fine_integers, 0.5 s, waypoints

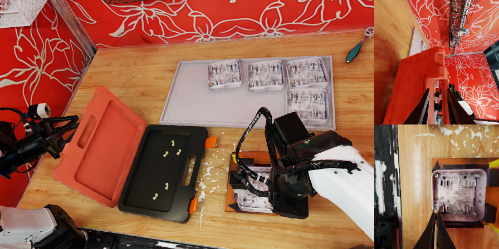R 144 -170 60, -1 34 -94, 100 1 -1, 5. L 250 309 195, 70 -71 -13, -1 -19 98, 32. Camera -92 -191 705, 53 32 -79, 19 -95 -26
14403,-17030,5963,-20210,-20373,-3478,496,25030,30932,19471,16633,5455,6847,3177

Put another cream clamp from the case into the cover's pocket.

14186,-17221,5251,-20196,-20387,-3379,0,25030,30954,19464,16620,5473,6842,3232
